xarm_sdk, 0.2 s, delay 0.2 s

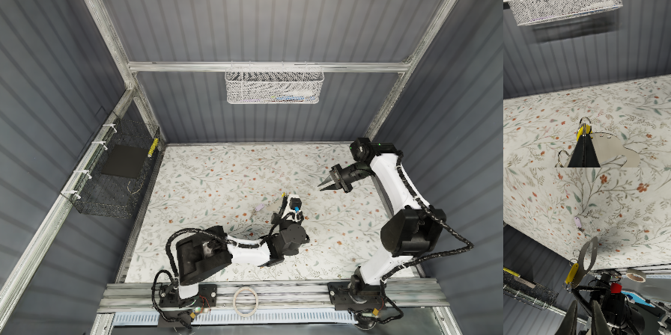R 317 -192 225, 0 69 -72, -81 -42 -41, 13. L 279 -51 204, 100 -4 -3, -4 -99 -16, 2. Camera -104 78 900, 61 -1 -79, -2 -100 0
right.set_servo_cartesian([316.9, -191.8, 225.5, -150.3, 34.1, -44.6])
right.set_gripper_position(120)
left.set_servo_cartesian([278.6, -51.3, 204.4, -100.4, -80.9, -81.9])
left.set_gripper_position(14)

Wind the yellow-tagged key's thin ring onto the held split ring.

right.set_servo_cartesian([317.7, -192.6, 225.1, -136.9, 7.8, -8.2])
right.set_gripper_position(122)
left.set_servo_cartesian([283.0, 13.3, 209.4, -229.6, -86.6, 48.1])
left.set_gripper_position(0)
